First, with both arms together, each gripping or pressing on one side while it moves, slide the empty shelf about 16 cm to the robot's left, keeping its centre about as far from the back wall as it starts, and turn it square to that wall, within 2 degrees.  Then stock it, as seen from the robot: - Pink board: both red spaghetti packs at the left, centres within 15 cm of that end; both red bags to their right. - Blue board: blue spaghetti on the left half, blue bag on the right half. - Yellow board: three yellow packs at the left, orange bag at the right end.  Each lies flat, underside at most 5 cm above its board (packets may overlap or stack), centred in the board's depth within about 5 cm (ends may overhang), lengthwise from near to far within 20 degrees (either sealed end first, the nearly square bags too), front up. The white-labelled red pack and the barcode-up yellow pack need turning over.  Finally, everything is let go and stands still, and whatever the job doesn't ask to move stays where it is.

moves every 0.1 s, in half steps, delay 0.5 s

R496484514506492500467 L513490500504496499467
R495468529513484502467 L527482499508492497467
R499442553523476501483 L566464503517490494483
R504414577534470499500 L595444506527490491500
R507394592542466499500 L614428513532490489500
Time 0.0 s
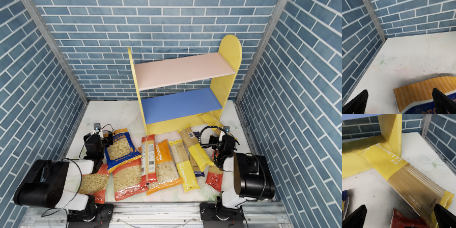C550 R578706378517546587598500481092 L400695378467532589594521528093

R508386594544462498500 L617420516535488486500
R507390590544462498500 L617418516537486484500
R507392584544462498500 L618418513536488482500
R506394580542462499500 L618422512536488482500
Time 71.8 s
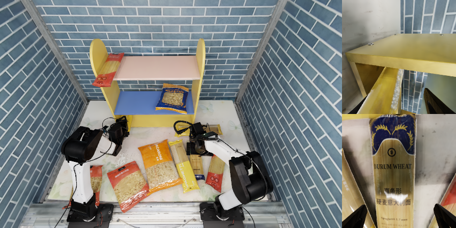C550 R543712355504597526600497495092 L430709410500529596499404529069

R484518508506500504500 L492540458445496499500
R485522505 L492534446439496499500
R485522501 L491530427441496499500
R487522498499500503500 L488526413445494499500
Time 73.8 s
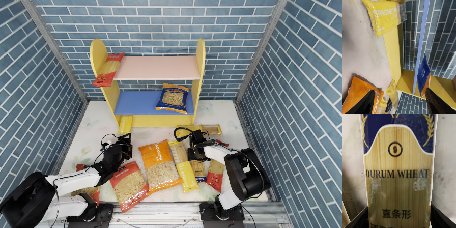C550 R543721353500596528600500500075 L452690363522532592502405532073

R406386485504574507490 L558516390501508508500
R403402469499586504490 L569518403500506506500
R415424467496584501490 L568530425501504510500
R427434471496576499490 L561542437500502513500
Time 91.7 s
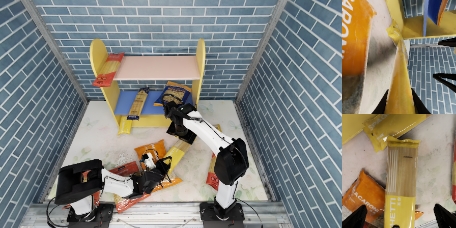C550 R519681361507598518589502455092 L503699340552531580523405521028

R535526556513390508500 L419426548515462468490
R528528552516386510500 L439430537515470468490
R521532550516382511500 L457434529513476468490
R516542547513378513500 L479438520513484468490
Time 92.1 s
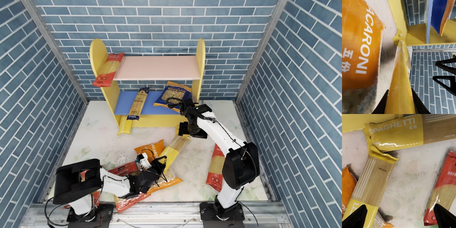C550 R534683367504597522600498491092 L494701343546532583525406523028

R513552544511376513500 L492440513511488471490
R511556545509376514500 L494444513511488471490
R510548543509376516500 L494444513511488471490
R510546537508378516500 L494444513511488471490
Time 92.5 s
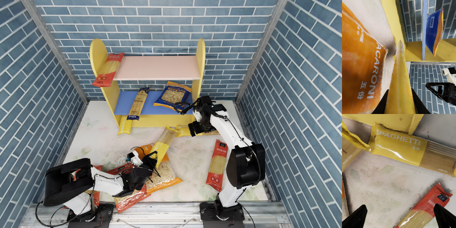C550 R545685375491596526593499536092 L483699348535530589521405523028

R513550527504380518500 L494444513511488471490
R511558515497394518500 L496448512510490473490
R510562505493408517500 L497458509510492478490
R500560494489434516500 L500472506506496485490
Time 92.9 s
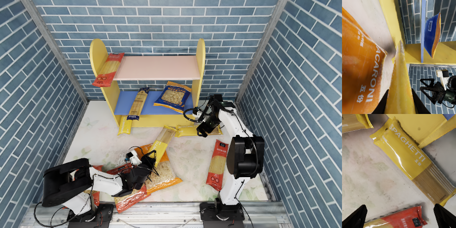C550 R552690383476595521562499579092 L482698348534529590520405523028

R493554485486454515500 L501484504504500492490
R489540478484474516500 L503494501
R487530481486486515500 L504500501
R486526484486492515500 L506502498
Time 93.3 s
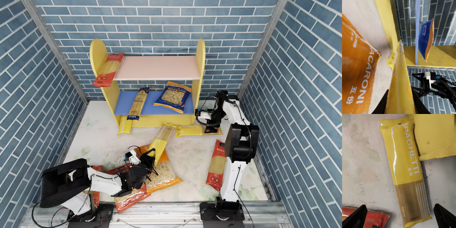C550 R557695393466594510514494599092 L481694350532524592511403521028

R487526485486496515500 L506504498
R487526485486498515500 L506506498
R489528485486500515500 L506506498
R489526487487500513500 L506506498
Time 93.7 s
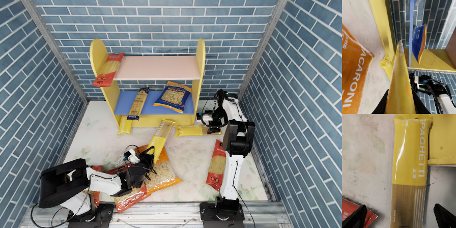C550 R558700394464593501491495600092 L481691351531519593505402519028

R492516490492500509500 L505506496
R493506492496500506500 L505506496
R496500495 L503506497
R498502494 L503504497
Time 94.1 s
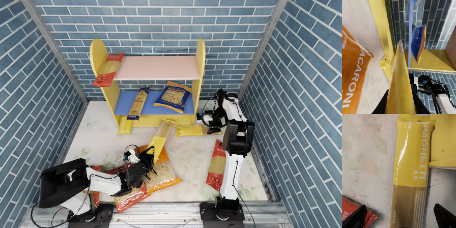C550 R558700393462593499489497599092 L481690351531519593505402518028

R501502496 L502504499
R501502497 L500504500
hold
hold
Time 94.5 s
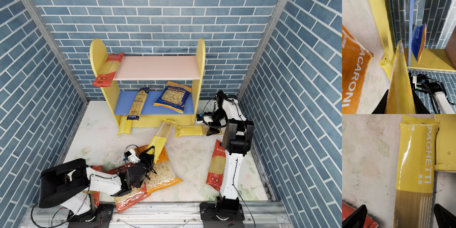C550 R557703392458591496489500599092 L481690351532519593505402518028

hold
R502504499 L492502513500496500490
R502504499499504498500 L485500526501494497490
R501504502 L466502556505488496490
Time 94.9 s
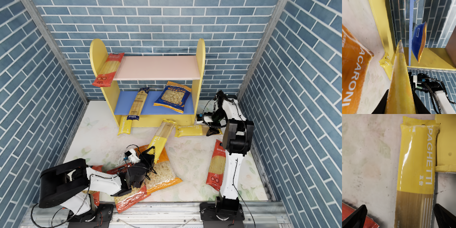C550 R557703392458590495489500599092 L482690351533519593506402518028

R501500504 L452502577507484496490
R503496509 L444506592509480495490
R503496509 L444504597509480495490
R503496509 L451500599511480494490
R503496509 L458490602514482491490
R503496508 L463482605517482488490
R502496506 L464478607517484488490
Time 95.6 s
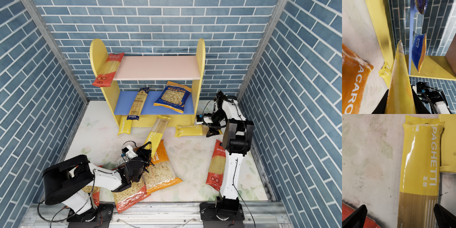C550 R556704391457590493489502599092 L475692360525519595505402518028

R501496504 L470486607513486489490
R501496502 L475494607510488491490
R501496502 L485506602504492492490
L494518597498496494490
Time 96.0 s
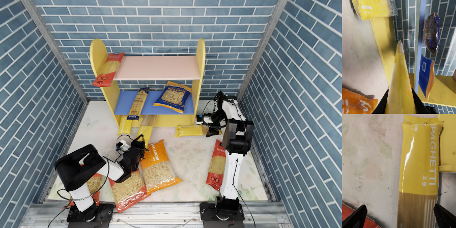C550 R556704391458590494490502600092 L462698375510520597505402520028

R502496499 L502526583492498496490
L507534571489500497490
L510534556486502496490
L511532547485502494490
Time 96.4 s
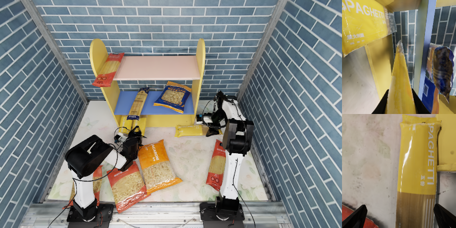C550 R557704392458590495491501600092 L454700391498518598501402518028

L509520535489502493490
L508510529494502494490
L506508519496502495490
R500496500 L507510515
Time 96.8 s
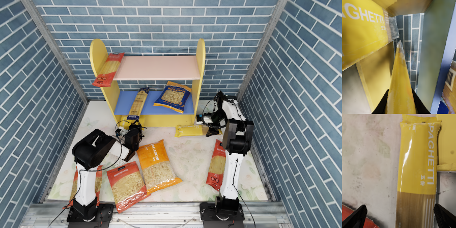C550 R557704392458591495491501600092 L451704404495521598501402521027

L508510512
L508510512
L508510512
L508510510
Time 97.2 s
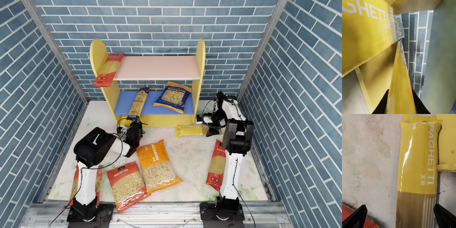C550 R557704392458591495491501600092 L452706408495526597500403526027

L505510509
L503508503
L503508501
L501508497
L501506497
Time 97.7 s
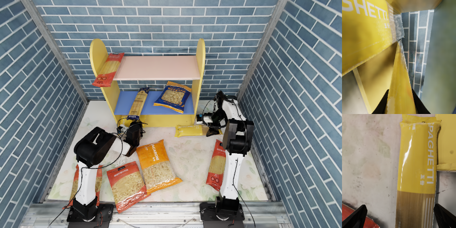C550 R557704392458591495491501600092 L452706409496526597499403526027

R496506512501500496500 L501510497496500501540
R492510521503502489500 L501514497494500502540
R482526540503504484500 L501520496488500502540
R470544556504504480500 L497532492484500503512
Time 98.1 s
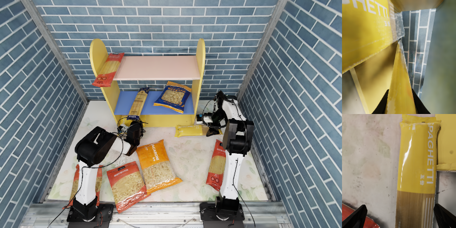C550 R557704392458591495491501600092 L452706410496526597498403526027

R463568552501502483500 L498530494482500504506
R467594540496502487500 L497526497484500503500
R484602520491502492500 L496528495482500504500
R495598510492502496500 L493532492480500504500
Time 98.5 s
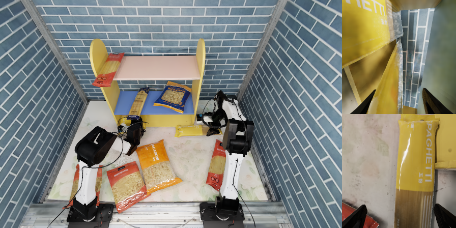C550 R557703393461592497492500600092 L453706410496525597496403525067

R497584503493502498500 L492532490478500505500
R496574499493502498500 L491532490478500505500
R496564501 L491532490478498505500
R496560499494502500500 L490532489478498505500
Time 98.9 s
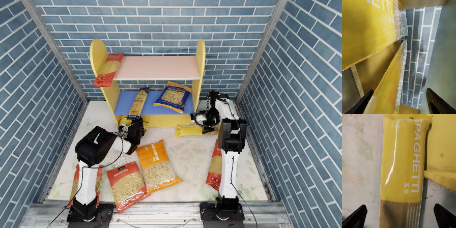C550 R552708400468595499491497600092 L453708410497529596496404529075

R495560497494502500500 L489530487477498506500
R494560496492500501500 L488532483475498506500
R494554494491500499500 L487536475473500507500
R496548493491500499500 L485540467469500508500
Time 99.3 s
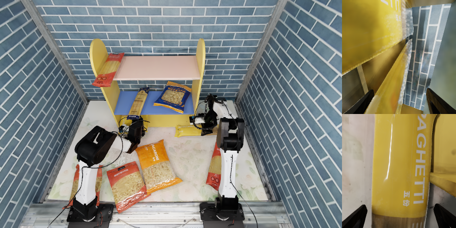C550 R552715400469595499491498600092 L454710411498534594496406534075

R496546493492500501460 L486540458467500509500
R496544495492502501460 L486540452463500510500
R494540500494500500460 L486540446463500510500
R492538503494500500460 L487536441463500510500
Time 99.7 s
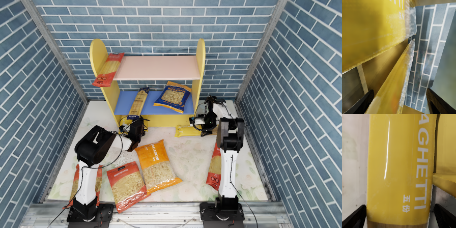C550 R552718401469595500492497600092 L454711411497538593494407537075

R496538501494502500460 L487524437471500508500
R496540499494502500460 L487514430475498508500
R496542487494502500490 L489516417480500509500
R496544474492502501490 L490522406480500511500
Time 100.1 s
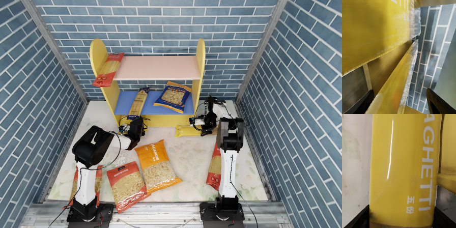C550 R552718400469595498491499600076 L454712410497544590494410544075

R494534451492502501490 L488520399481498513500
R496526430487502500490 L484510402485496511500
R496496417481502500490 L480504401484496514500
R494466407475504500490 L474514397480496517500
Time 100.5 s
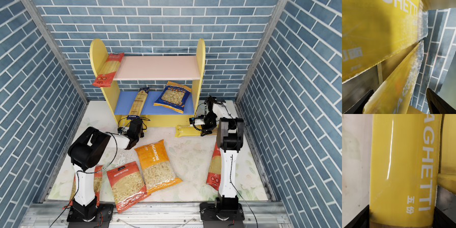C550 R552718400469595498492499600076 L453712406497551586493414551076

R490448406470514499460 L478512396483498518500
R486452401466526499460 L482508394487502519500
R473458425476548497465 L491504391498508520500
R500500500500500500475 L500500500500500500500
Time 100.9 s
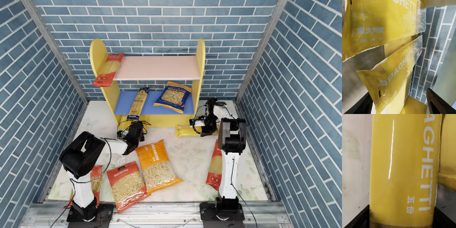C550 R552717398469595505492492599075 L456707396500550587492414550076

R500500500500500500500 L500500500500500500500
R503512509 L494510508
R502510493 L490532476488502508500
R502510493 L488544470485502511500
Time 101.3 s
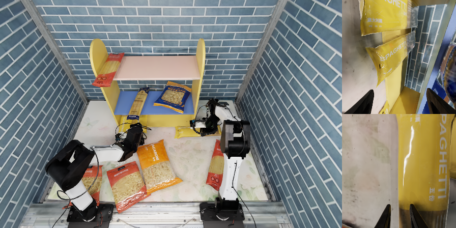C550 R552711387469595499500502600014 L458698386503546589491412546076

R502510493 L487546468485502513500
R502510493 L487546468484502514500
R502510493 L487548468484502514500
R502510493 L486544471484500514500
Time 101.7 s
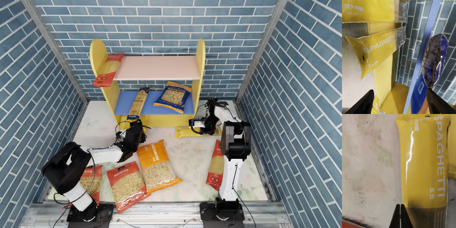C550 R550709387470595500502501600000 L460692388506539592487409539076

R502508493 L488538477485500511500
R503508495 L489526485490500509500
R503506495 L491516492494500506500
R501506496 L495508497
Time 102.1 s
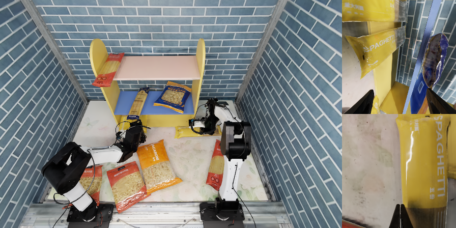C550 R550709387470595500502501600000 L460692388506539592487409539076

R501506496
R499504496
L499496503
L501496502
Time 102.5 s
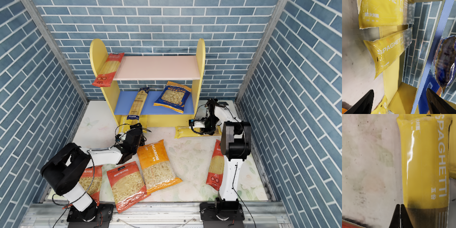C550 R550709387470595500503501600000 L459697384505544590491411545076

L501496502
L501496502
R499498503501498502540 L501494496499508515500
R499496504501498502540 L499494485495518529500
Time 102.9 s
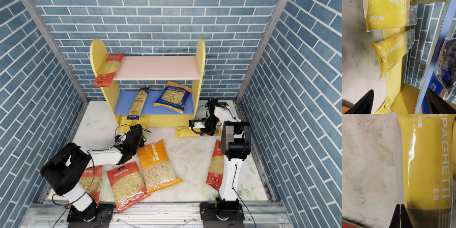C550 R551710386470595498503503600000 L459698384505546589492412546076

R500494506501496504540 L502474474495536550500
R502490512502496506540 L506458462494550565500
R502486518504496505540 L512446466497560575500
R501484523504496507526 L516444473497564579500
R499484522504496507510 L527450493500568582460
R499484522505496509500 L533450510504570583460
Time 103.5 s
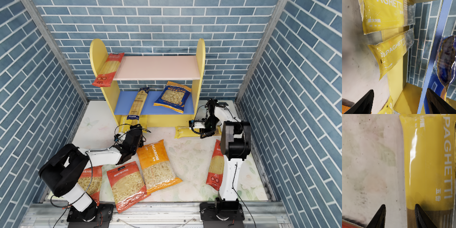C550 R551710386470595497502504600043 L458696383505546588501411546076

R498484526504496507500 L533462529507570584460
R498486532504498507500 L531470542509570585463
R497490541504498505500 L533480550507570586472
R497494541 L536494551506570589495
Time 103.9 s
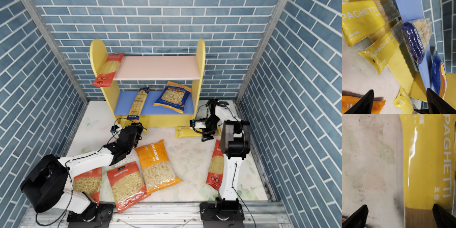C550 R552710387469595496500504600090 L459685379512548587540418540067

R498498539 L535500549504570589500
R496500533 L533500550504568587500
R497500522 L528504547502560577500
R495498516 L523510543502554569500
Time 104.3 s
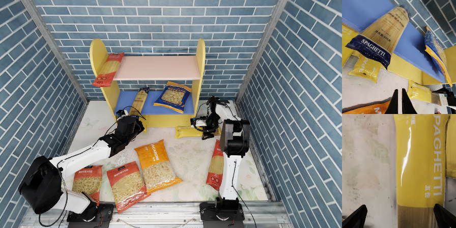C550 R552710390468595496498503600091 L462675384521550584578439516003

R495494510 L516524528497538549500
R496490512 L509530522496524531500
R496488512 L506528513495514516500
R496488512 L504520511496508508500
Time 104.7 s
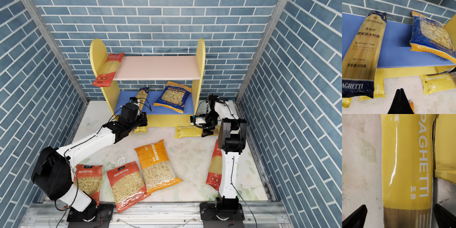C550 R552712396467594496498503600091 L467671393525556579596476486000

R495488510 L504510513
R495490510 L504506513
R497492509 L504506513
R498494507 L505506515
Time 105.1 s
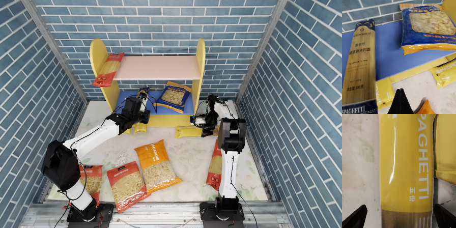C550 R552713396467594495498504600091 L469671397525561575595499469000

R499496503 L504506513
L504504507
L503500503
hold
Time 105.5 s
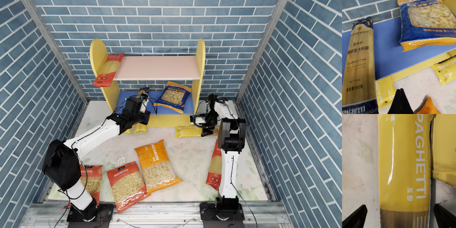C550 R552712397467594496498503600091 L469672397525563574594502467000

hold
hold
hold
hold
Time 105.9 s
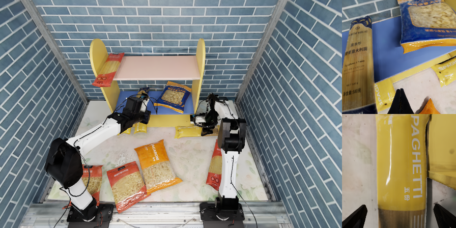C550 R552712398466594497498502600091 L469674398525563573594501466000

R500508500 L503496509500498494500
R501514502 L507492521501498489500
R501528504501500496500 L508492542500498481500
R501540504 L507494559498496475500
R501550504502500493500 L506498568498496475500
R500554506501498491500 L508502569498496475500
R501548508504498492500 L514504561500498481500
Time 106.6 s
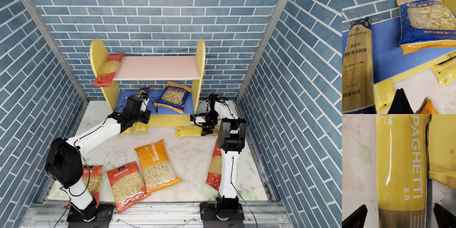C550 R552712398466594497498502600091 L470673399526563573594501466000

R501540510504498492500 L518506553501498485500
R502534506502500493500 L520506548503500491500
R503532508502500493500 L520506546504500492500
R503532503502500493500 L517508545
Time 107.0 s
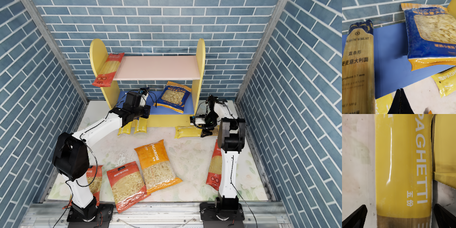C550 R552716397466594496498503600091 L469674408529562573595492469000

R503532501502500493500 L515510546
R502528499500500494500 L512512536501498497500
R502526499500500494500 L510512530
R502526499500500494460 L511508513
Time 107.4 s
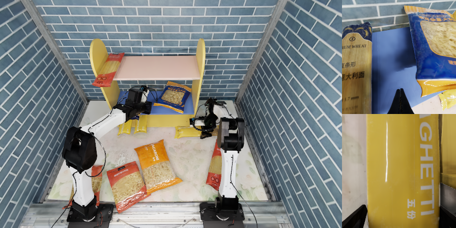C550 R552720397466594497498503600091 L471677417532561572594487470000

R502526499500500494460 L511506503
R503524495497500492460 L518502496
R503522495497500492460 L525500494
R503522495497500492460 L530500494
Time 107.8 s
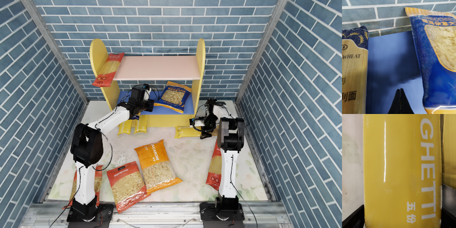C550 R552721398466594497498502600091 L473680423532561573594486470000

R503522495497500492460 L535502492
R503520495497500492490 L537502490
R503520495497500492490 L535502491
R503518491496500493490 L533502491
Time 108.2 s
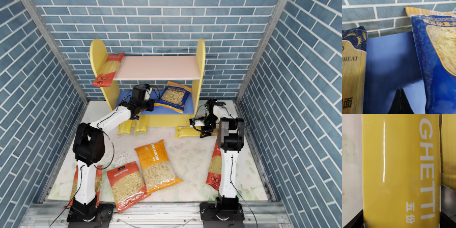C550 R552721398466594498498501600078 L474681425532561573594486470000

R502516487496500493490 L531504492
R502506480496500493490 L526508489
R502498474496500493490 L524512490496498501500
R503488465494500494490 L516514484
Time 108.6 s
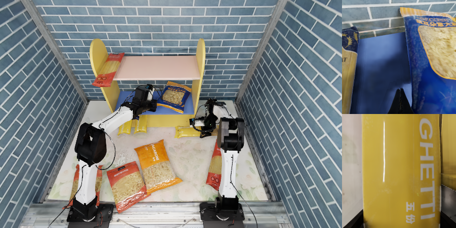C550 R552721398466594498498501600078 L478681424533560573594485469000

R503478457491500492490 L508516480
R503456438487500494490 L493514466494502500500
R501434428487502494490 L479514456494502500500
R498414423489514493490 L468496441494500496500
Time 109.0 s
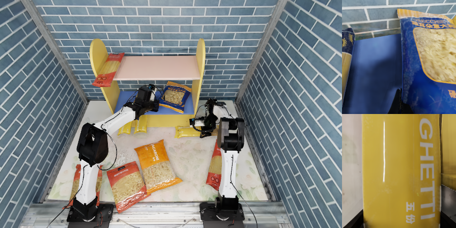C550 R552721398466594499498500600078 L481680424531560574595486471000

R490396432496524493490 L463470432497498492500
R477398451502546493490 L463462415497492486500
R461408465506564492490 L465454408500488481500
R448428471507578489490 L472444398502486474500
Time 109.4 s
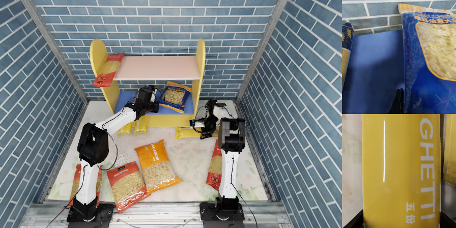C550 R552721394467594496498503600078 L480684422530562572595487472000

R444442478507586489490 L480436395504484469500
R449448485509590489490 L488440388506480460500
R453446490511592490490 L493450384504478454500
R456442494513594489490 L489466379500472443540
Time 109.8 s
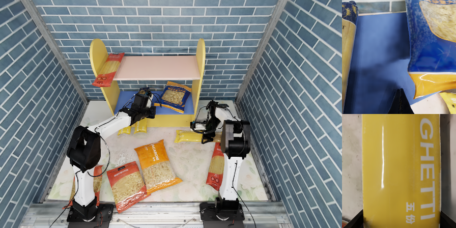C550 R552713382469595492511512599078 L475685411530566569595484474000

R454440494516594491490 L487474378498466431540
R453440492518596490490 L486482374497460421540
R453444490518596492490 L489484373499458414537
R455444492516596492490 L494484375499458414528
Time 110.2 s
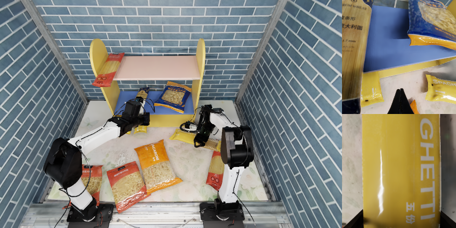C550 R544709372475597497547515587078 L470679394533563571594471481000

R456444494519596494490 L496484381501458415511
R455444492519596494490 L500488386501460420500
R457444485517596494490 L501494390499462422500
R456444481517598494490 L506498391498464425500
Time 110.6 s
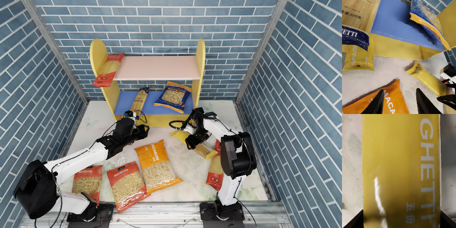C550 R536706365485599502579511561078 L468679372540555574583445496055

R458442482517598494490 L506500392496466425500
R456438487520596496490 L519502399493470427500
R453436492520594498490 L526502407491472427500
R456444496520584496490 L539512426489476442500
